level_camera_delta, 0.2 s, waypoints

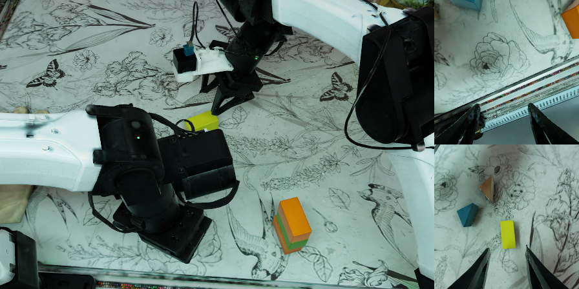R -3 616 505, -48 86 -18, -35 0 94, 53. L -64 607 238, 8 100 2, 88 -6 -48, 73. Camera 701, 1 83 55, 100 -1 0

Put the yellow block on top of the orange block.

R488508495497495504501 L484499503501493501499
